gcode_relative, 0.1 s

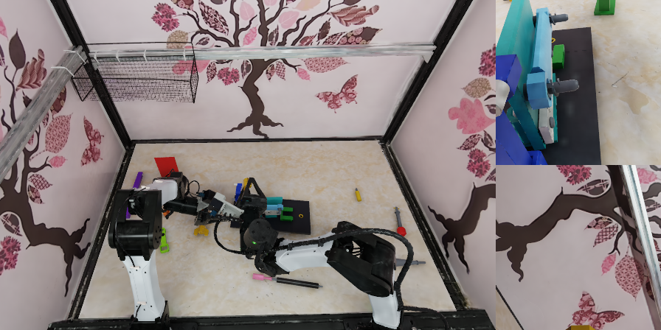R 342 52 230, 99 1 12, -11 -33 94, 49. L 338 133 87, -7 -94 -34, -99 11 -12, 35. Camera -126 64 894, 64 -1 -77, -3 -100 0

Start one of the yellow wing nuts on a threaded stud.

T1 G91 G1 X-7.4 Y1.1 Z-12.0 A-1.2 B1.1 C-0.4 S6.9
T2 G91 G1 X0.0 Y0.0 Z0.0 A0.0 B0.0 C0.0 S34.5
